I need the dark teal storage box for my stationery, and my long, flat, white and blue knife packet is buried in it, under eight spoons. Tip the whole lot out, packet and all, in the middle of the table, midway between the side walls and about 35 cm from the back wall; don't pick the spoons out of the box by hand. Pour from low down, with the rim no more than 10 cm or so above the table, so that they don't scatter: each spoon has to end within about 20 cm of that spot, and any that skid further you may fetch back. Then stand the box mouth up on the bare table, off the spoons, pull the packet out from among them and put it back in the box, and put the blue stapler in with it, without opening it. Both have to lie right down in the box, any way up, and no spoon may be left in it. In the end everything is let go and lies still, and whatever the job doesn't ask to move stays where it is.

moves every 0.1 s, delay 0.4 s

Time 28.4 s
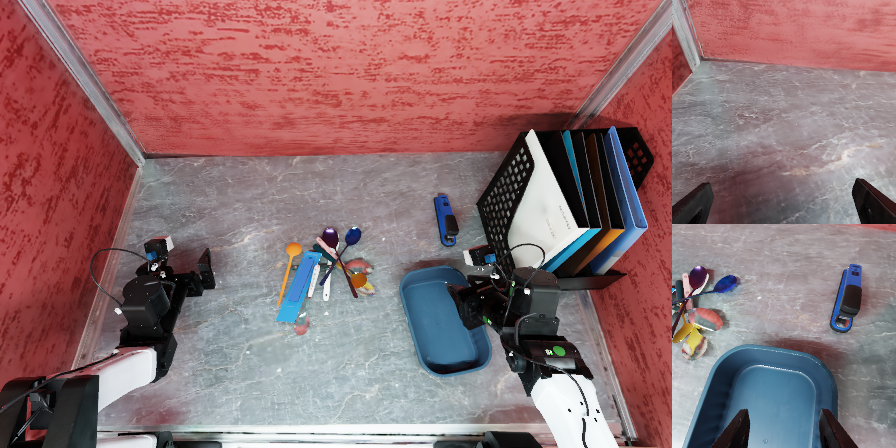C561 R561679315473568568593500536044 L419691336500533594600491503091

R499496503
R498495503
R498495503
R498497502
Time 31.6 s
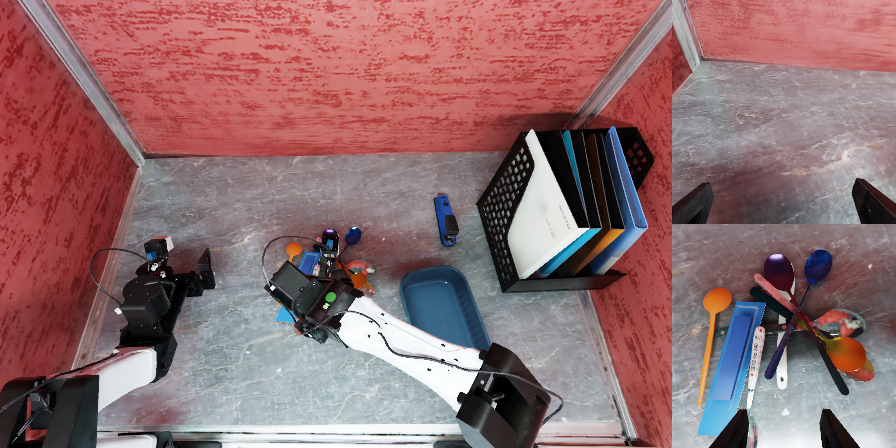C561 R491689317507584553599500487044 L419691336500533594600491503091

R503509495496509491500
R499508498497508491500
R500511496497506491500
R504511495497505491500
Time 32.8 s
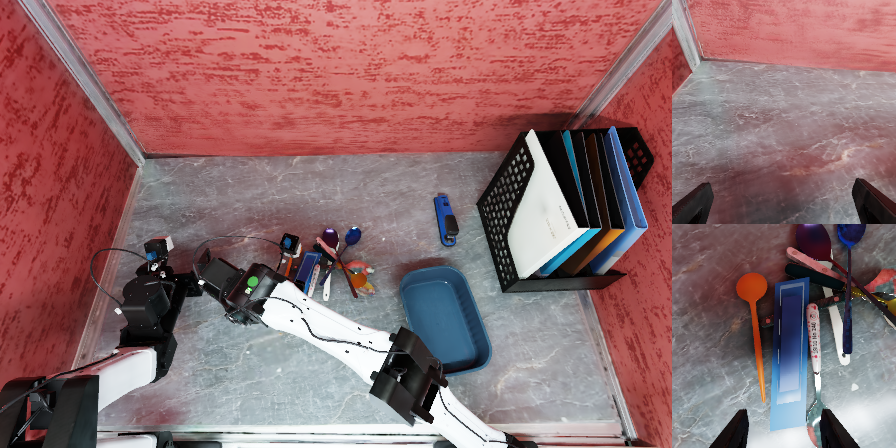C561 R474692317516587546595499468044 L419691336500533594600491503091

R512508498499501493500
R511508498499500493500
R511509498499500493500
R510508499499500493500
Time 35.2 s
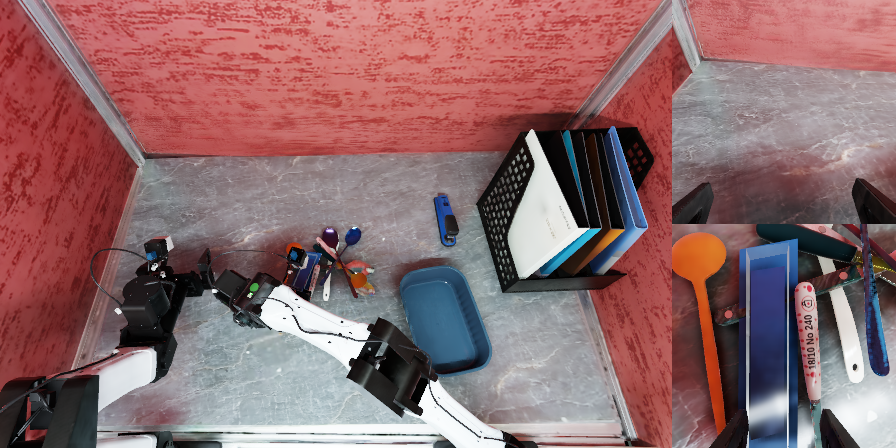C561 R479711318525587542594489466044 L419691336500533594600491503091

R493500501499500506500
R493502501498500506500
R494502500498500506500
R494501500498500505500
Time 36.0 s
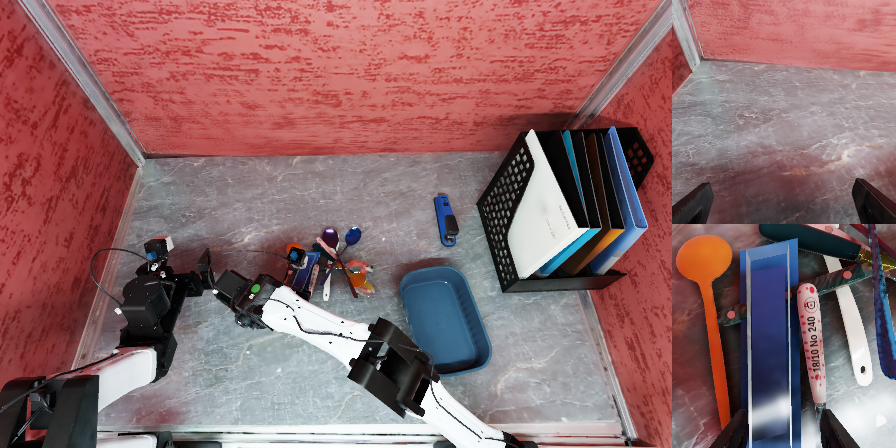C561 R478711318523587544594492466044 L419691336500533594600491503091

R495501499497500504500
R496501499497500504500
R496501499497500504500
R496500499498500503500
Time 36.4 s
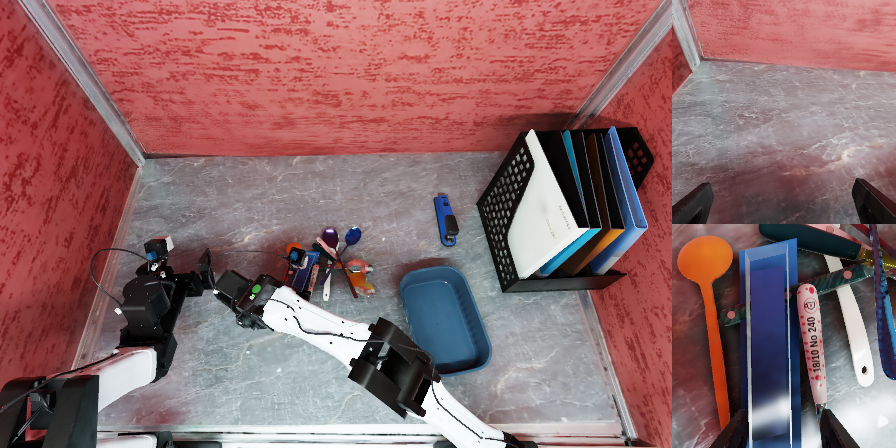C561 R478711318523587544594492466044 L419691336500533594600491503091

R497500498498499502500
R498500498
R498500498
R498500498498500502460
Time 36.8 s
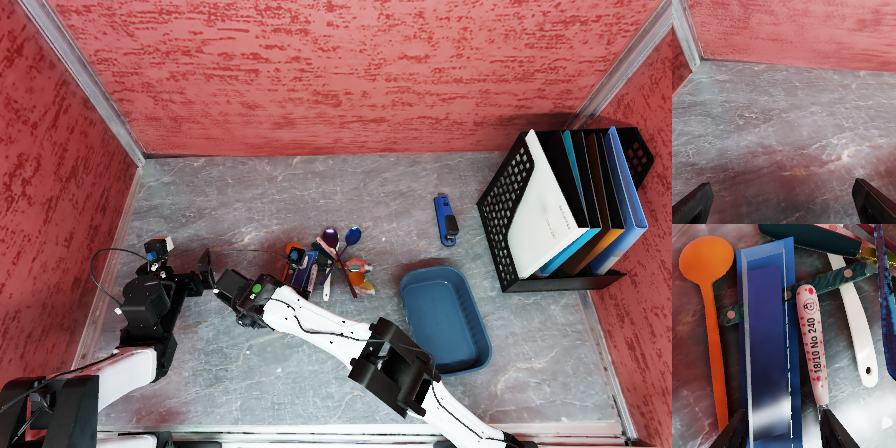C561 R478711319522587544594494466044 L419691336500533594600491503091

R498500498498500502460
R502500497498500499476
R507500496498500497500
R507499497498500497500
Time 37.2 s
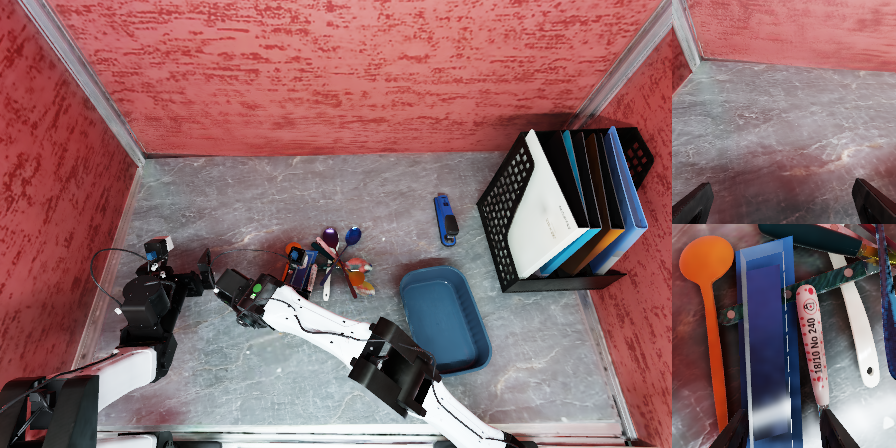C561 R476711319518588544594498466012 L419691336500533594600491503091

R506499497498500497500
R506499497498500497500
R505499498
R503499499
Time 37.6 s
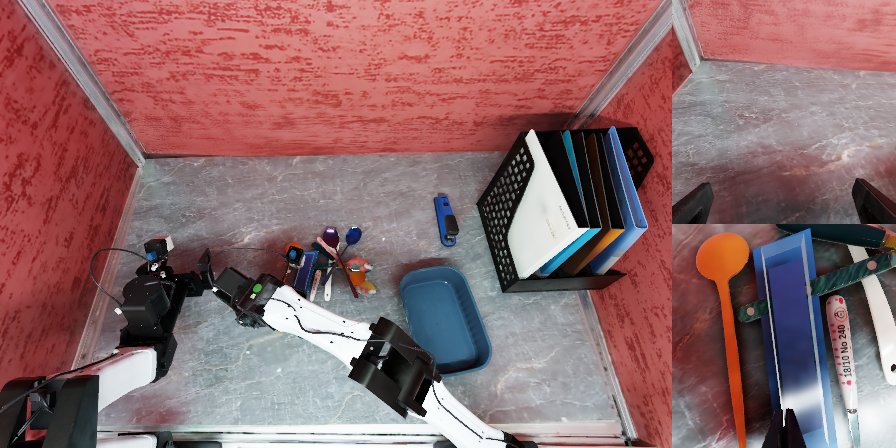C561 R475712319517588544594498466000 L419691336500533594600491503091

hold
hold
R498499502
R498499502
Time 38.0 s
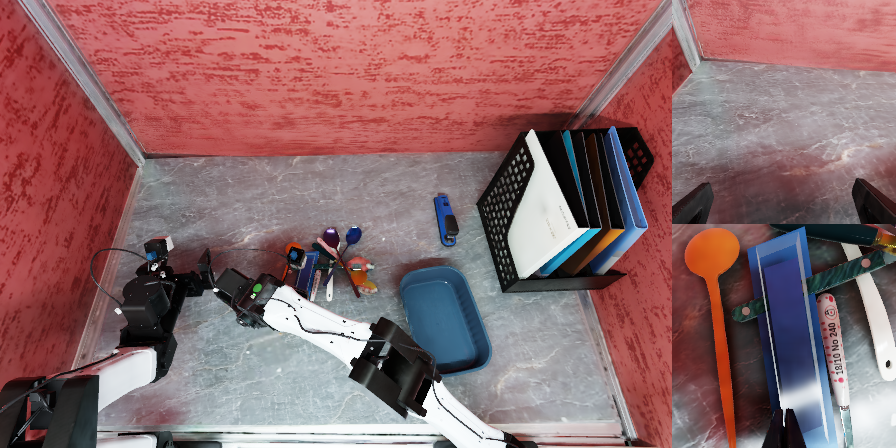C561 R477712318520589542594495467000 L419691336500533594600491503091

R497499502
R496499503
R496499503
R496499503
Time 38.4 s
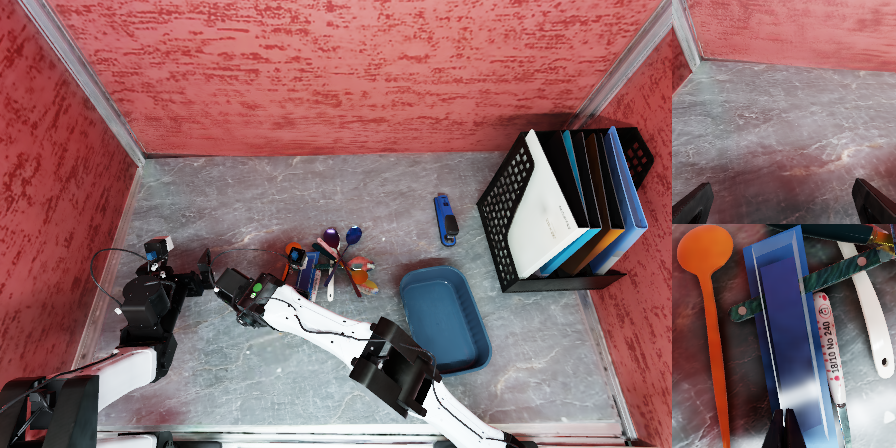C561 R478712317520589541594494467000 L419691336500533594600491503091

R496500503
R497500503
R497500503
R496500503
R497500503
R497500503
R499500502
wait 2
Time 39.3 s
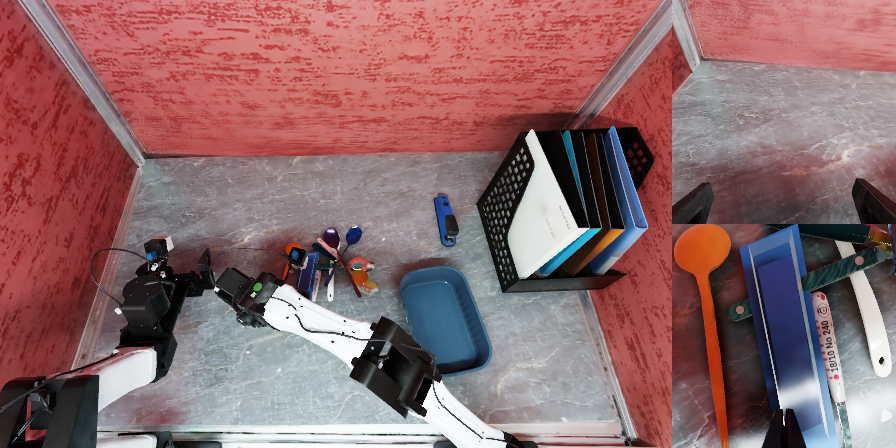C561 R477711318520589541594494467000 L419691336500533594600491503091

hold
hold
R501498500501500500514
R501496500501500500506
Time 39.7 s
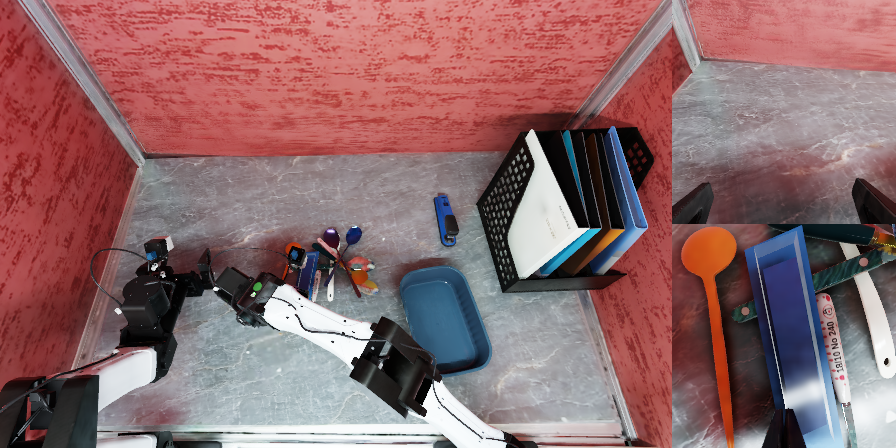C561 R477711318519589541594495466000 L419691336500533594600491503091

R502492500500498500508
R504487500499497500500
R506485501497493500517
R509484501495491501513
R510482501493489503518
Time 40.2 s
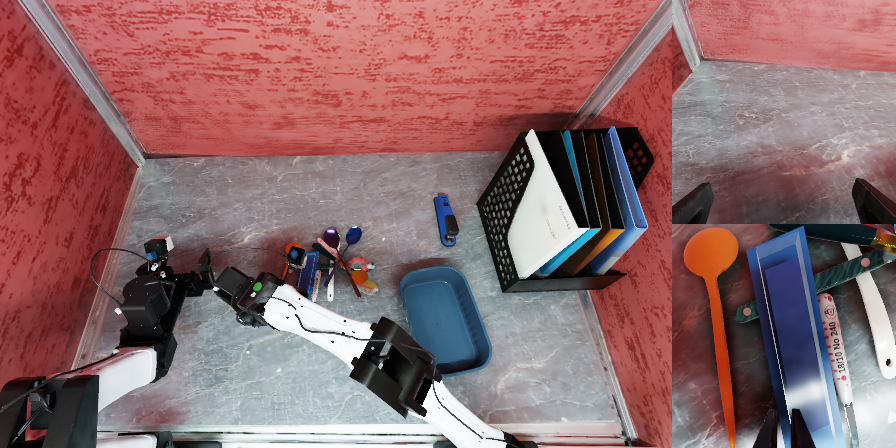C561 R477711318519589541594495467006 L419691336500533594600491503091

R509480500493488504512
R503480499494490505506
R498480498496491506505
R496482496496492506505
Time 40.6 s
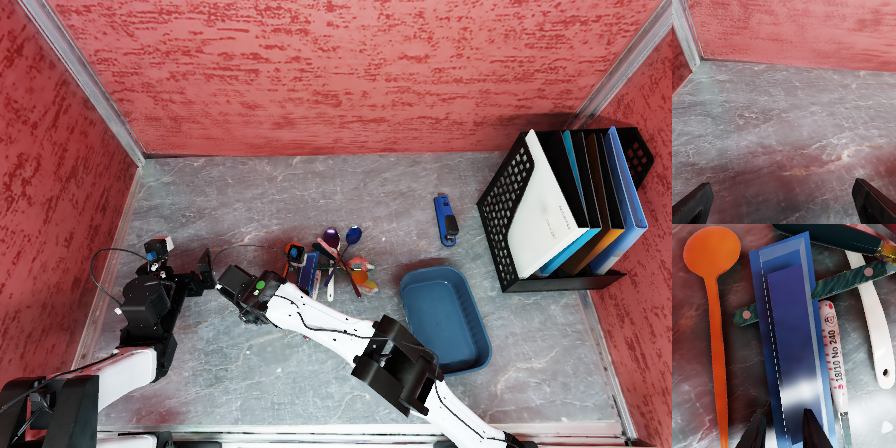C561 R480711319519590539596491474027 L419691336500533594600491503091

R497484496497494506500
R497483497498497506500
R497483498499498505500
R497482497499499505500
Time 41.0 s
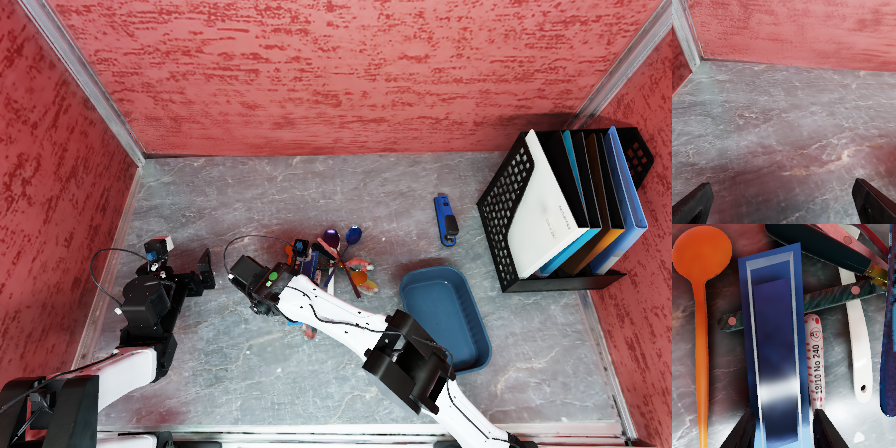C561 R482710319515592536598490483038 L419691336500533594600491503091

R497482497499499505500
R497484498500500505500
R499490498
R501498499
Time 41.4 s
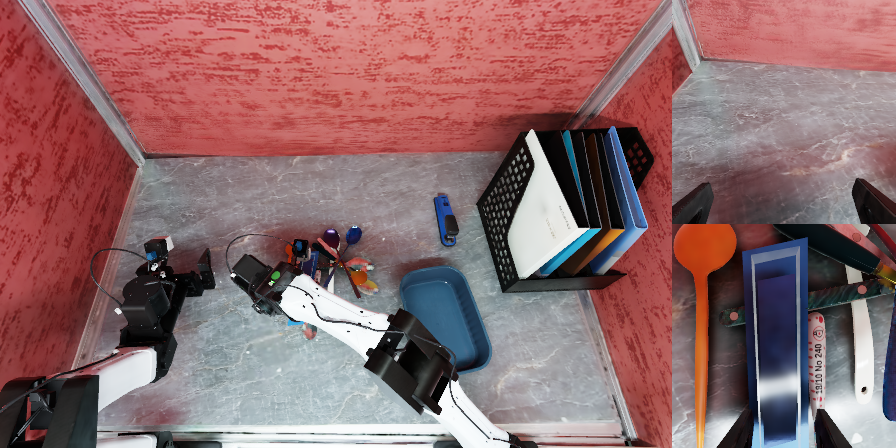C561 R482710319514593535598491485038 L419691336500533594600491503091

R501504499
R501505500
R500504500
R500504500
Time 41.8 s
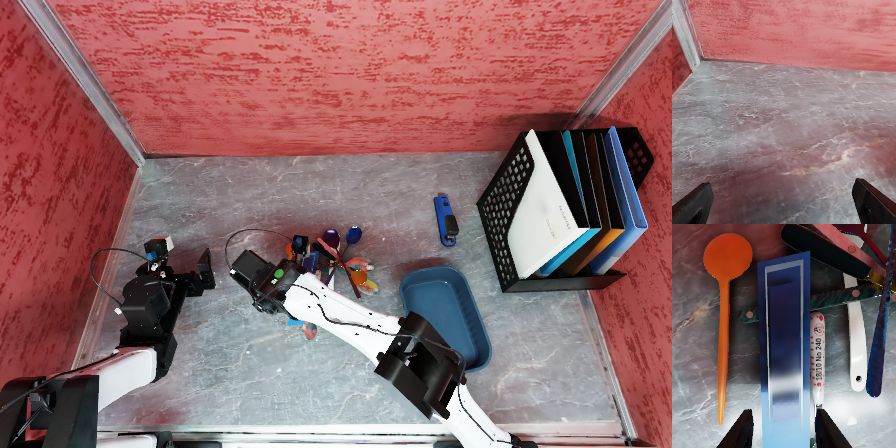C561 R481705319509593535599496485038 L419691336500533594600491503091

R500504500
R500504500
R500503500
R501503500
R501503500
R501503500
R501503500
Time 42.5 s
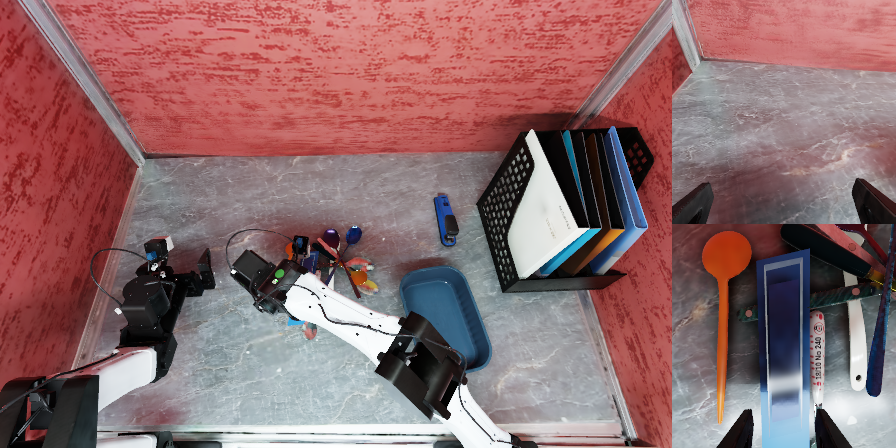C561 R481705319509593535599496485038 L419691336500533594600491503091

R500503500
R501503500
R501503500
R501503500
R500503500
R500503500
R500502500
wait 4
R500500500
R500502500
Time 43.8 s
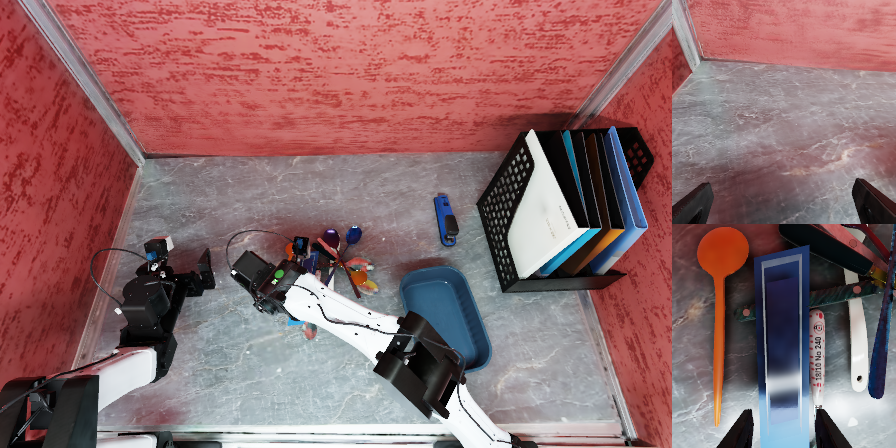C561 R481706319510593535599496485038 L419691336500533594600491503091

R500506500500499499500
R500510500
R500514499
R501515499
R500512499
R499510500
R499510500500499499500
R500510500
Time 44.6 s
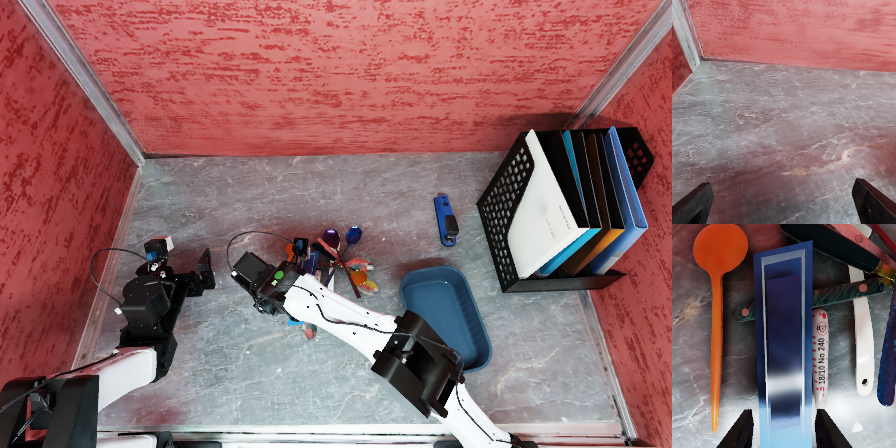C561 R481709319510593534599495485038 L419691336500533594600491503091

R500509499
R500508499
R500505499
R501504499
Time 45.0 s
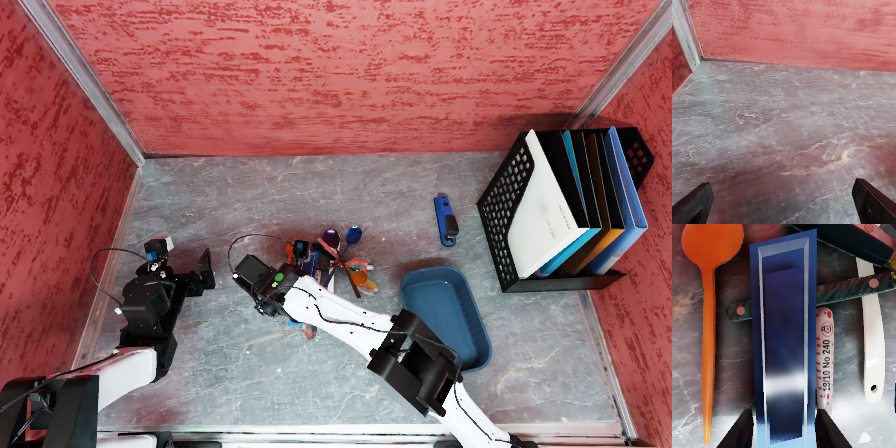C561 R481712319511593534599494485038 L419691336500533594600491503091

R501503499
R501503499
R501502498
R501502498
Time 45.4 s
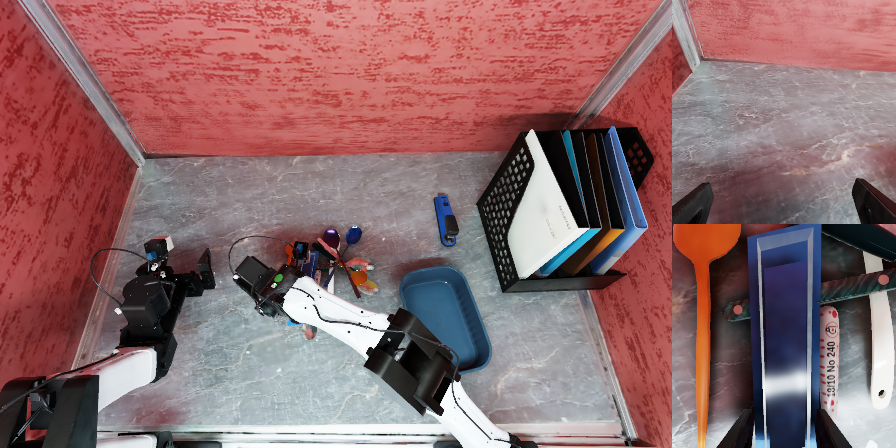C561 R481713319511593534599494485038 L419691336500533594600491503091

R501502499
hold
hold
hold
R500500500501500499461
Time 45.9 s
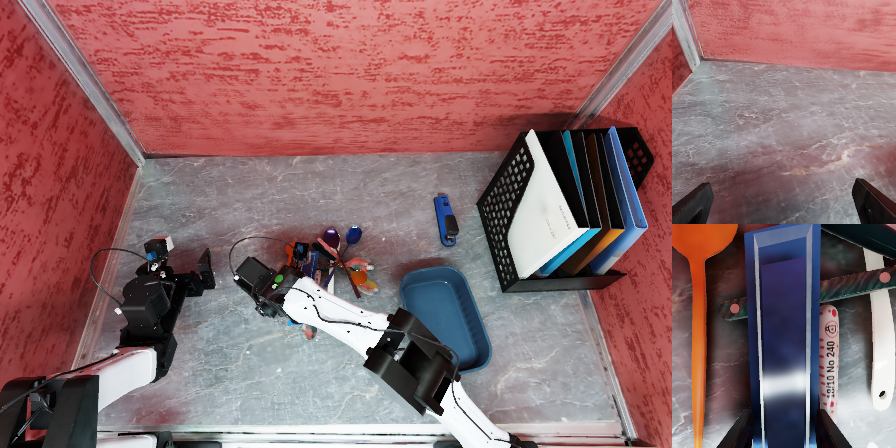C561 R481714319511593534599494485038 L419691336500533594600491503091

R501500500501500499461
R501500500500500499474
R501500501500500499474
R501500501500500499474
hold
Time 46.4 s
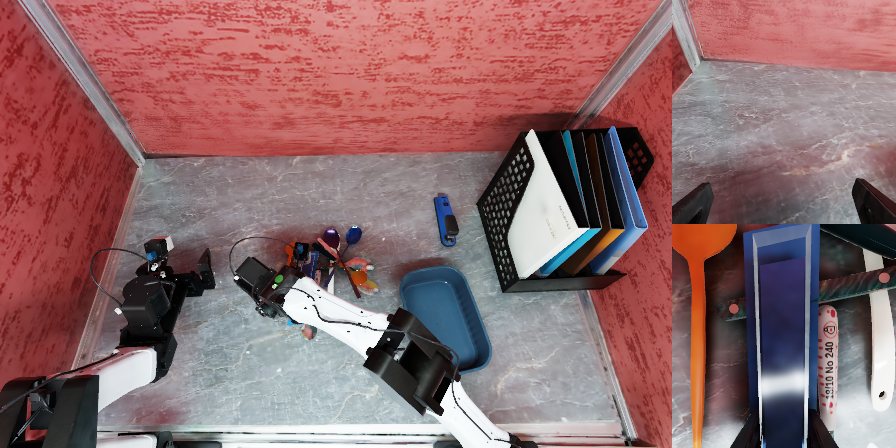C561 R481713319511593534599494485026 L419691336500533594600491503091

hold
hold
hold
hold
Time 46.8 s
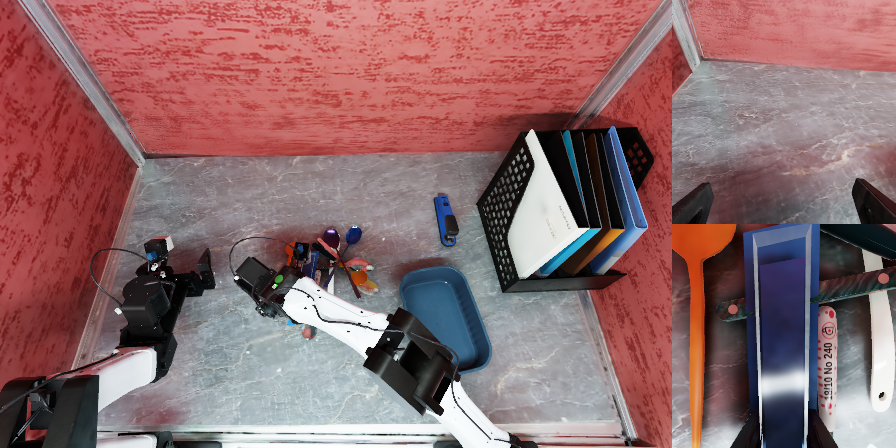C561 R481714319511593535599494485026 L419691336500533594600491503091

R499496500
R499494501
R499486501
R499478502
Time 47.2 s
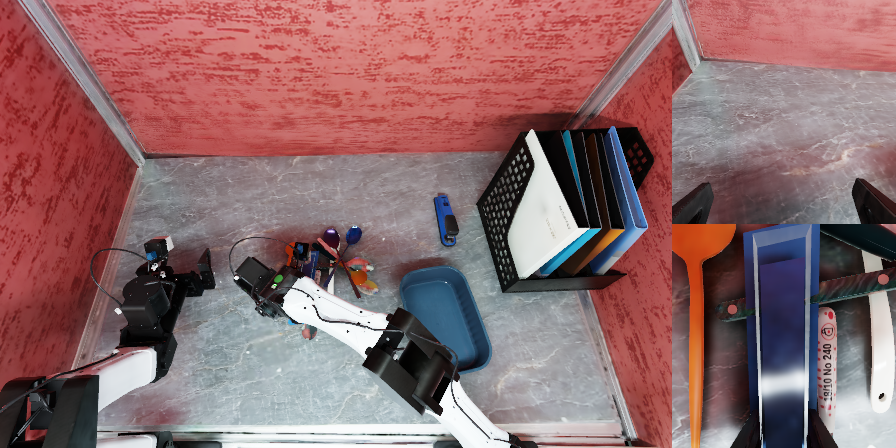C561 R481714319512593535599493485026 L419691336500533594600491503091

R498468501501500503490
R497461501501500505490
R497455499502500507490
R494445498502500510490
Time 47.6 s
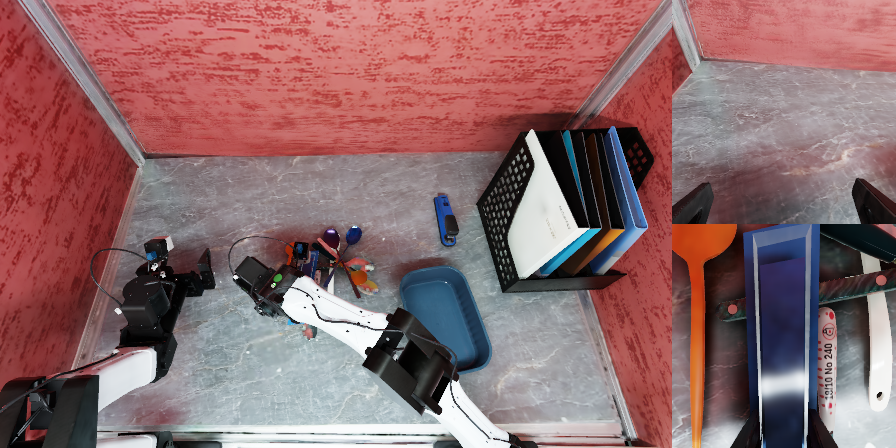C561 R481712319513593534599492485026 L419691336500533594600491503091

R493445498503500511490
R491446499503500512490
R492457498502500511490
R493467498501500509490
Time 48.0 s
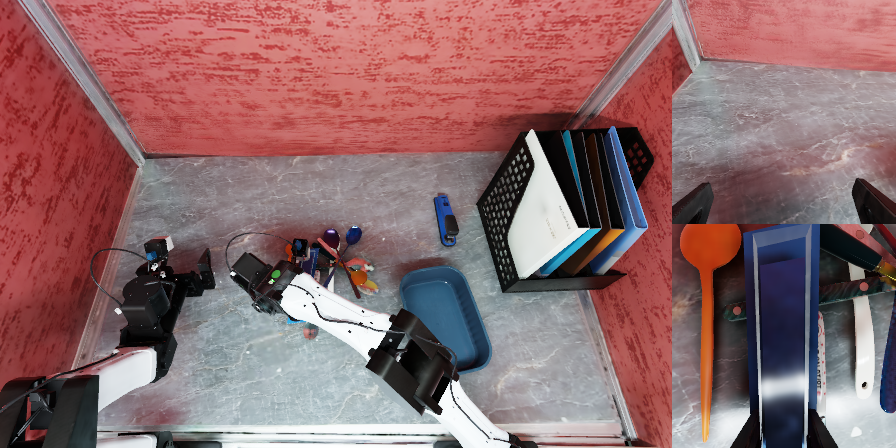C561 R482707319513593534599492485026 L419691336500533594600491503091

R494473498501500508490
R494474498501500508490
R493474499501500508490
R493474499501500508490
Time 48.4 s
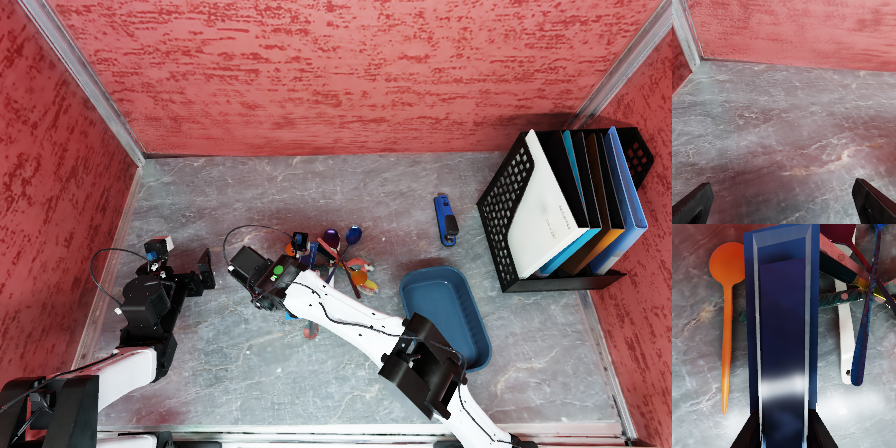C561 R481701319510593535599495485026 L419691336500533594600491503091

R494475499501500508490
R495480500502500506490
R497489501501500504490
hold
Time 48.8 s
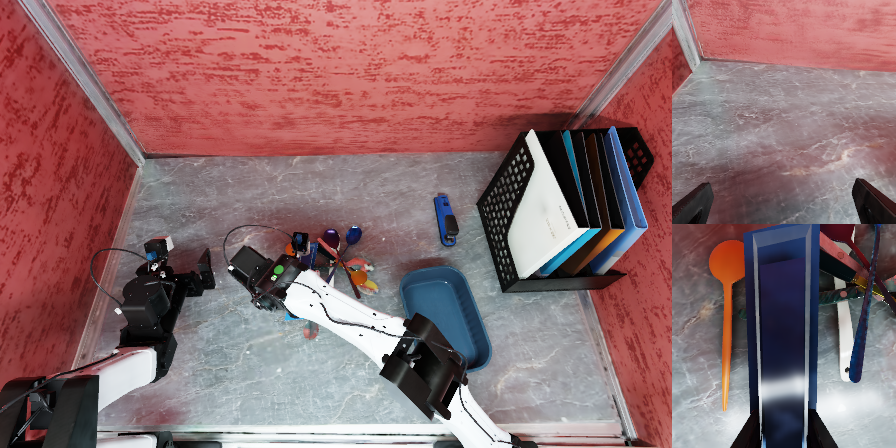C561 R481698318508594535599497485026 L419691336500533594600491503091

R499506501
R500507501
R500506501
R500506501
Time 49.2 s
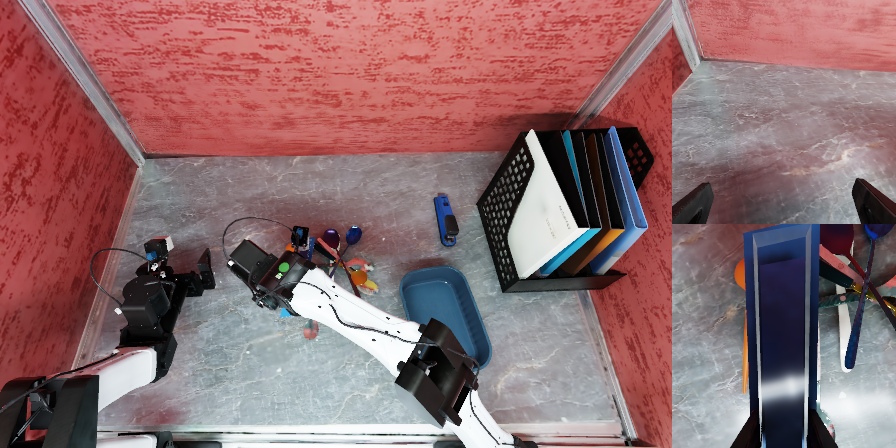C561 R480693318503593536599502486026 L419691336500533594600491503091

R501507501
R501506500
R502506500
R502506500
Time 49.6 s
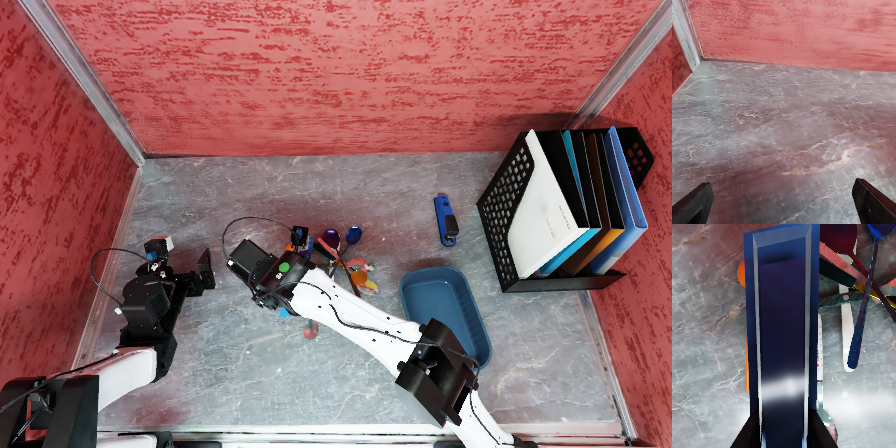C561 R479693318502593536599503486026 L419691336500533594600491503091

R502506499
R502506499
R501506499
R501505499
R501505499
R501502500
hold
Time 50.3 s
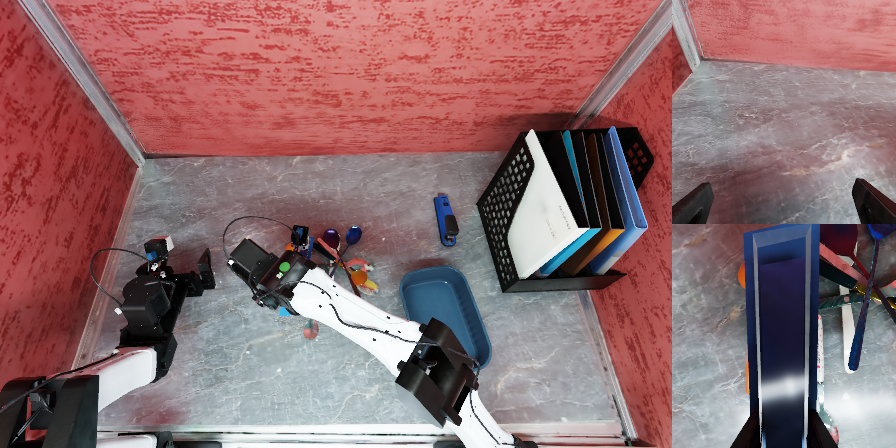C561 R479693318502593536599503485026 L419691336500533594600491503091

hold
hold
R506499499
R511498497500499500490
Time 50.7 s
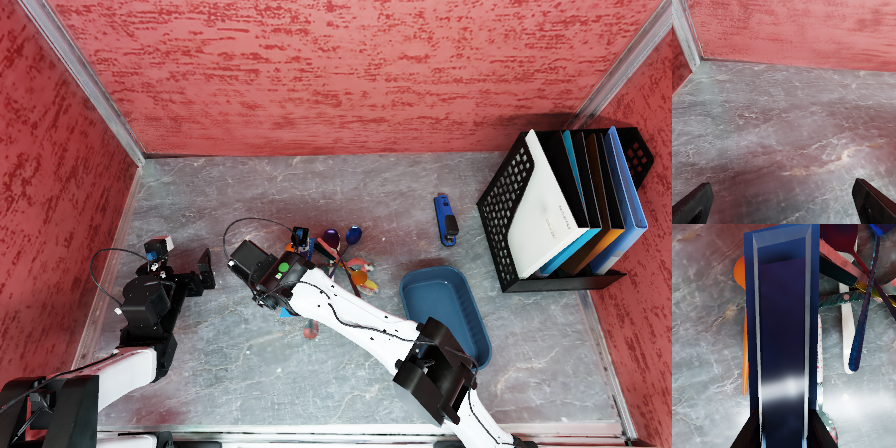C561 R479694318503593536599502485026 L419691336500533594600491503091

R524495493500497501490
R533483492501494504490
R523470496503494507490
R519462499504493510490
R519467498504492510490
R530477490501491508490
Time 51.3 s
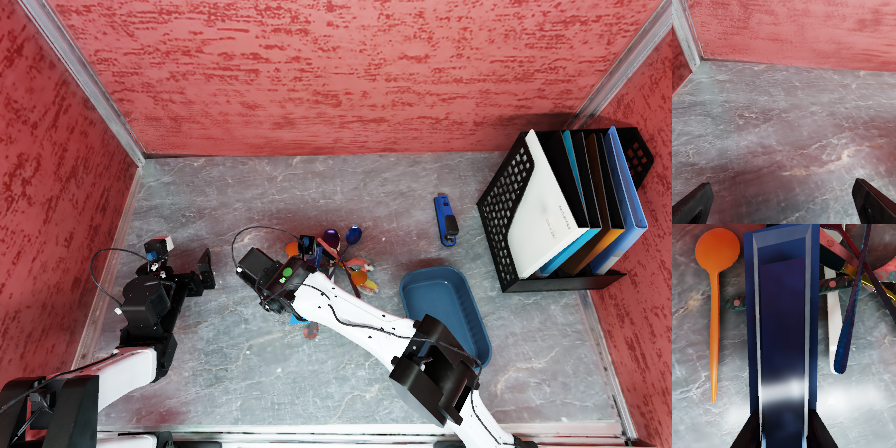C561 R488702314510595530599494487026 L419691336500533594600491503091

R535480490501491507490
R533478491502490508490
R530478492502490508490
R530480491502489508490
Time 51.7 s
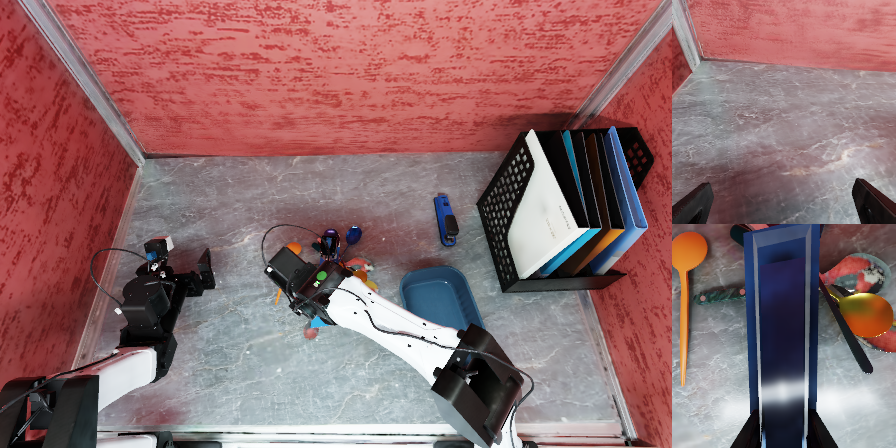C561 R501696312504595531600499491026 L419691336500533594600491503091

R531483491502489507490
R532486490502489507490
R532487490502490507490
R532488490502489507490
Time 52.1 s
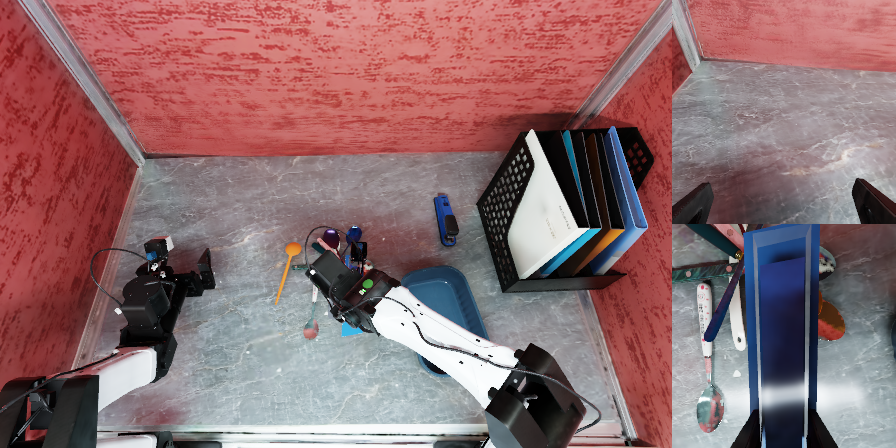C561 R515694308499595530600502497026 L419691336500533594600491503091

R531489490502489507490
R531490490502489506490
R531491490502488506490
R531491490502488506490
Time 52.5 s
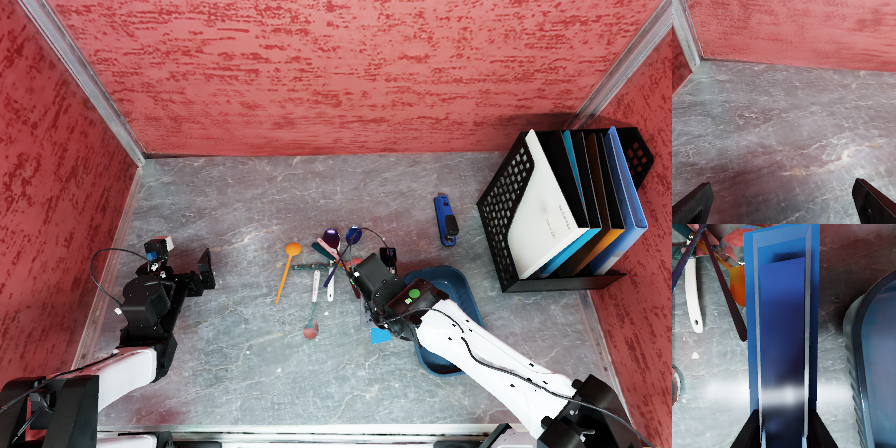C561 R527693304496596528600504502026 L419691336500533594600491503091

R531495489502488506490
R531498488502488506490
R520499489502488505490
R512507492502489504490
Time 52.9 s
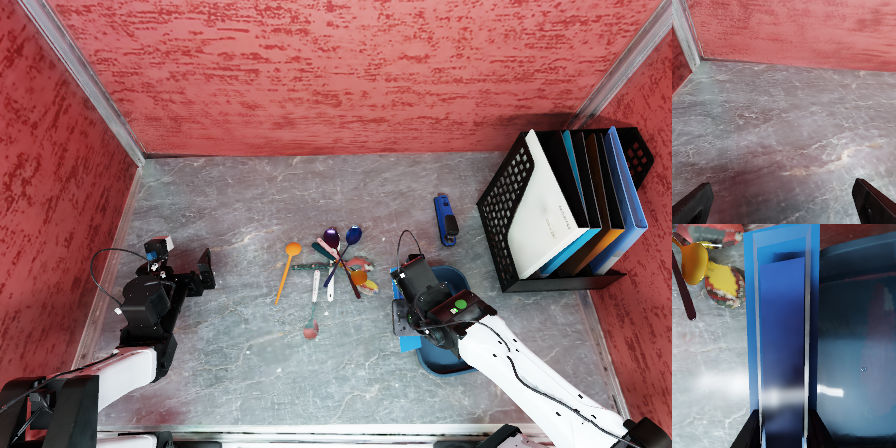C561 R543693301492596527600507507026 L419691336500533594600491503091

R506514495503489504490
R500523497503491505490
R497522502504494505490
R491513508506495505490
